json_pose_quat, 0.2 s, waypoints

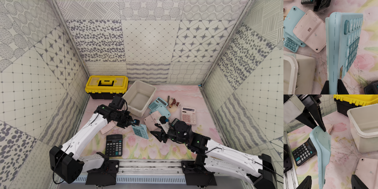R 167 -20 214, 43 82 -38, 84 -52 -16, 57. L 216 124 196, 14 -53 -84, -89 29 -34, 13. Camera -116 55 883, 64 1 -77, 1 -100 0
{"right": {"position": [0.167, -0.020, 0.214], "rotation": [0.329, -0.745, -0.365, -0.451], "gripper": 0.057}, "left": {"position": [0.216, 0.124, 0.196], "rotation": [0.092, 0.528, -0.799, 0.272], "gripper": 0.013}}

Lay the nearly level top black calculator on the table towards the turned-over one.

{"right": {"position": [0.184, -0.092, 0.157], "rotation": [0.134, -0.854, -0.345, -0.365], "gripper": 0.056}, "left": {"position": [0.237, 0.116, 0.215], "rotation": [0.117, 0.655, -0.702, 0.256], "gripper": 0.000}}
